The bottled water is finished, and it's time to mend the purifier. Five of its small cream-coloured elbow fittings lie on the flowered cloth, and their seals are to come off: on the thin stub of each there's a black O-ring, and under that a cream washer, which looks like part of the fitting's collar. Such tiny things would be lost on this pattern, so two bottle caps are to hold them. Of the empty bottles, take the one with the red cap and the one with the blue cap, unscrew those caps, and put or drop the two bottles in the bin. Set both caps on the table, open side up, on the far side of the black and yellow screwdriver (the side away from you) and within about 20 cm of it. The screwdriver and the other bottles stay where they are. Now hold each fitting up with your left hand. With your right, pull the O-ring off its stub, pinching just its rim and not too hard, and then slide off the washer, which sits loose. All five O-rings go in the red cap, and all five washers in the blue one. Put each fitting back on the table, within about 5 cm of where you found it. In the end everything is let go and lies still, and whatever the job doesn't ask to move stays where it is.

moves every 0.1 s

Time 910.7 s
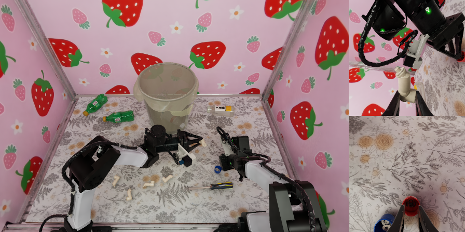C550 R556709362484584552596501528022 L527679365599505514498598479022

hold
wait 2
R500487500
R499475499
R490458496500498500500
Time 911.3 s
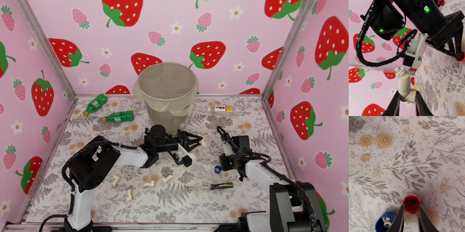C550 R556708361484585551596501528022 L527679365599505514498598479022

R480442495502495500500
R472439490500493500500
R470445483497493499500
R471450479495494498500
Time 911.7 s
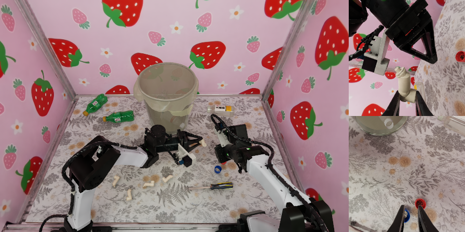C550 R547689363478581554593500537022 L527679365599505514498598479022

R472452477495494498500
R473450477495495498500
R475448478496495498500
R479464484497497498500
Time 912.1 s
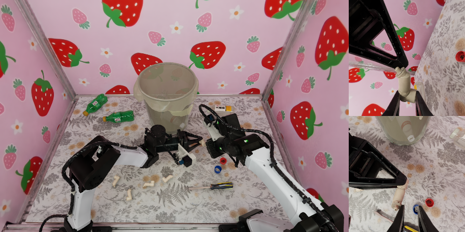C550 R534670359472581551588501548022 L527679365599505514498598479022

R484483491496499498500
R493505496494501497500
R498511501496502497500
R500505504499503499500
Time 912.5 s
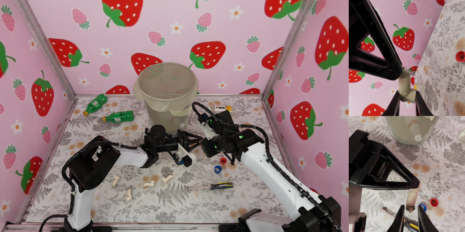C550 R530671358472584547587502550022 L527679365599505514498598479022

R499502504
R499501503
R500501502
hold
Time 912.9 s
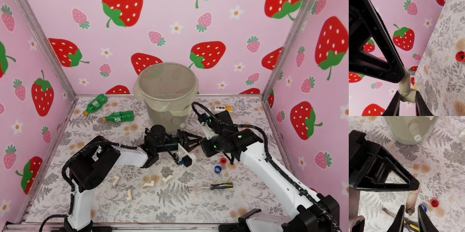C550 R530671358472584547587502549022 L527679365599505514498598479022

hold
hold
R500500501501501499488
R500500501501501499488
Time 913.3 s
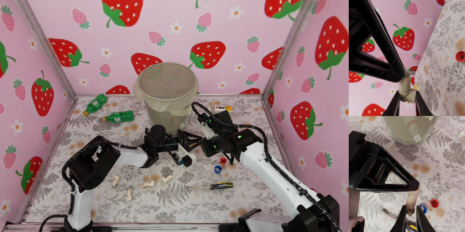C550 R530671359472584547587502548017 L527679365599505514498598479022

R500500500500501499494
hold
hold
hold
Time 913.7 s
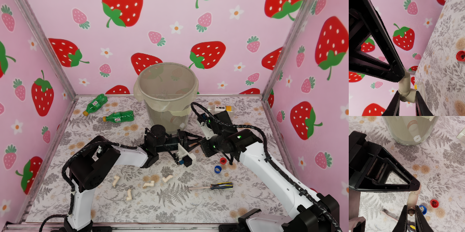C550 R529671359473584548588501548013 L527679365599505515498598479022

hold
R502499499499502501500
R503497498499504502500
R503495497498507504500
R503493495497509505500
R505489493495514508500 L500501500
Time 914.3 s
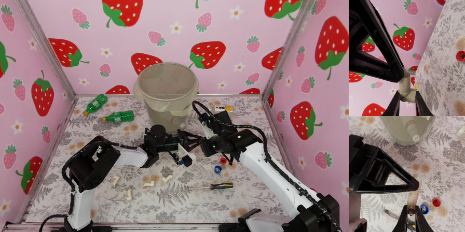C550 R529671358473584548590505543013 L527679365599505515498598479022

R506485491494517510500
R508481488493522513500 L500502501
R508478487492525515500 L500503501
R509475485491529518500 L499505502
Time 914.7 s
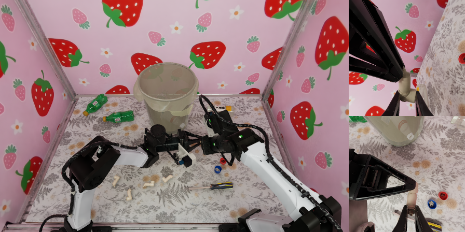C550 R531670357473584547596517524013 L527677364599503513499598481022

R510472483490533520500 L498508503
R515490483494521512500 L498509504498498502490
R520511484499508503500 L499509502
R524535488502497494500 L495511494488498504490
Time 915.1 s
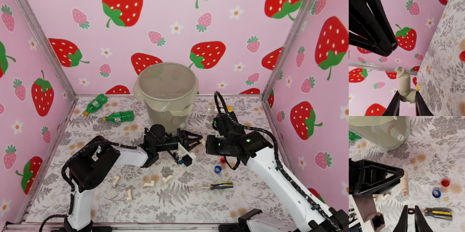C550 R536669352475584548596527502012 L527678365599504515499598480022

R524548493504491489500 L491514488478497505490
R520547501508486488500 L485516478463494507490
R518544506511484488500 L482514471452492508490
R517541509513483488500 L479515468445489510490
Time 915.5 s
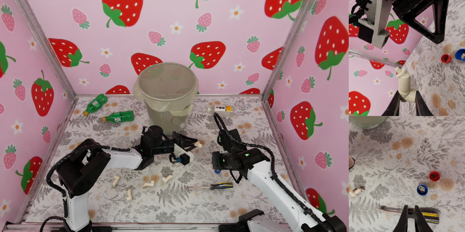C550 R544689348483588545598514510012 L521680361597517520495587451022

R516540511514482488500 L480520464441487511490
R511537512513484490500 L479529461439484514490
R507534513513486493500 L477536459438481516490
R501523514511489496500 L474538458438478518490
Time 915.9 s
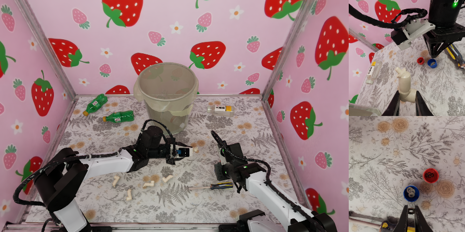C550 R549705347487587547598503522012 L515682352590538520499549413022

R498517514509492498500 L472538457439475519490
R496504514508494500500 L470536457442471521490
R496498512507496501500 L470532457446468523490
R497495509506497501500 L470526458451465524490
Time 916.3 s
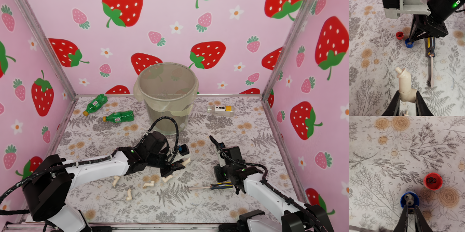C550 R549709350486585551597501525012 L506691340574565516521500402022

R497496505504497501500 L469522459454462525490
R498498502502497501500 L466523458459459527490
R498498501501497501500 L464524457462456530490
R498498501 L462524455467454532490
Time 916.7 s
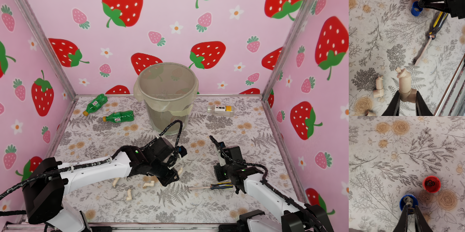C550 R549708350486584552596500526012 L499695329550586511558475423022

R498499501 L460525456471452535490
R498499500 L457533456476450538490
L453538455480449541490
L459550466486461533490
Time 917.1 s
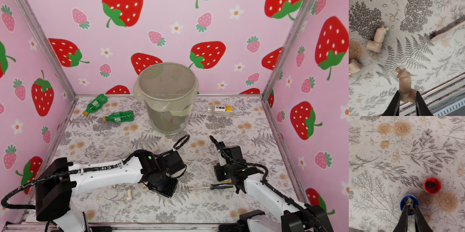C550 R549708351485584552596500528012 L491702317518598505591486461022

L468557477492472525490
L477548488496484516490
L483537491497491511490
L489521494499496507490
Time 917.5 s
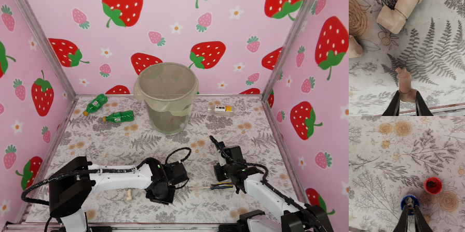C550 R549708351484584552596501528012 L487713315504600503598496479022

L491513494499498505490
L489512493498500506490
L487512492498500507490
L487511491497501508490
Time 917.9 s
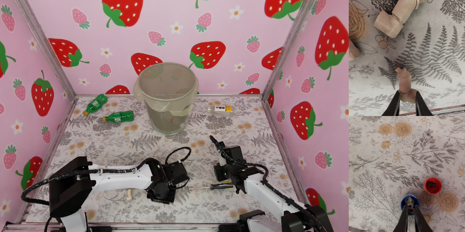C550 R549708351484584552596501528012 L488714315506600504598495480022

L486511491497501508490
L488511492498501507490
L490508493498501506490
L493504496499500504490
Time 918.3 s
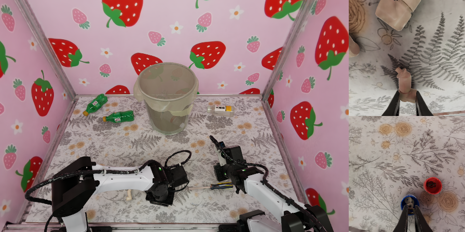C550 R549708351484584552596501528012 L485716314501600503598500480022

L496501498
hold
hold
hold
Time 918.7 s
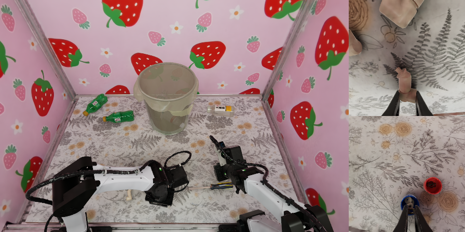C550 R549708351484584552596501528012 L485717313500600503598501480022

hold
hold
R500500500500501500511 L501499500500500499518
R500500500500500499511 L501499500500500499518
R500500500500500499506 L501499500500500499513
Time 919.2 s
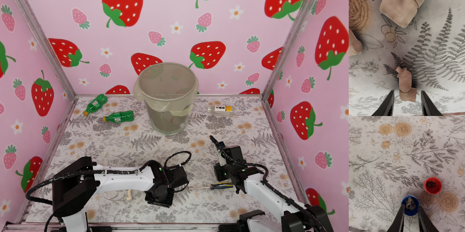C550 R549708351484584552596501528022 L484717313499600503598501480038

hold
hold
hold
R500488500 L501485501
R500475500 L501470501
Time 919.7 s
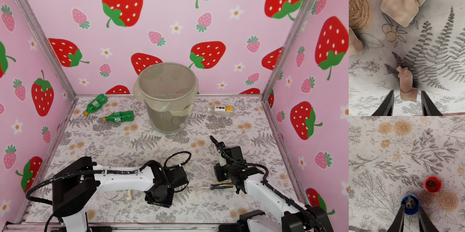C550 R549707350484584552596501528022 L484716313498600502598502480039

R492455500503497501500 L483462503500493499500
R485440502505495502500 L468457506501485498500
R479437498505492503500 L445469507500476499500
R478440494504491502500 L428485508499470501500
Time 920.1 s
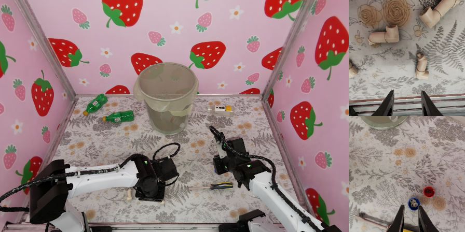C550 R544688352479579558594501534022 L474705315502600504600498494039

R478444491503491502500 L426497507498469503500
R477443491503491502500 L434499506498471502500
R479445492503492502500 L453497506499478500500
R481448494503492502500 L464497504500483500500
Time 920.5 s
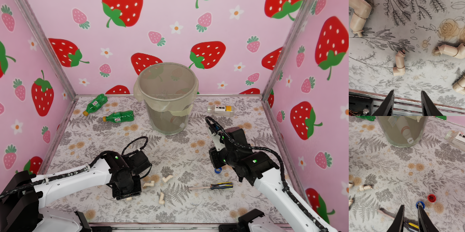C550 R536669351470574560590501544022 L454705318499600503597500523039

R486462495502494501500 L481498502500491500500
R490473496501496500500 L490499500499495500500
R494487497499497499500 L496500500
R497493499 L497500500
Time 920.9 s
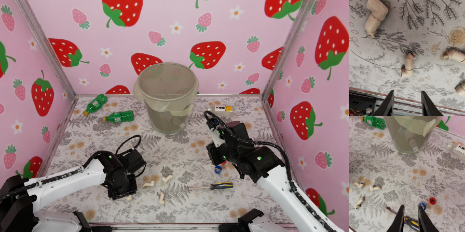C550 R533661350467573560588501548022 L451704318499600503596500528039

R498496501 L497500500
R498496502 L497499500
R497494502 L498499500
R498494502
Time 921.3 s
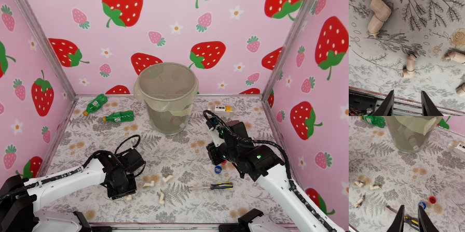C550 R533661350467574559588501548022 L450705319499600502596500529039

R498496502
R499498501
hold
hold
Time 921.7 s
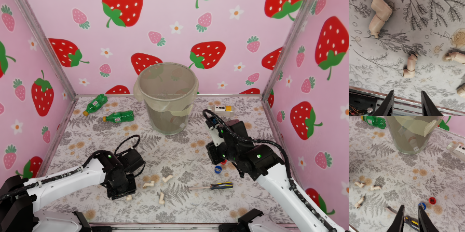C550 R532660350467573559588501548022 L450704319499600502596501529039

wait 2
L502508500
L502516500
L502527500
L504534502
L505531504
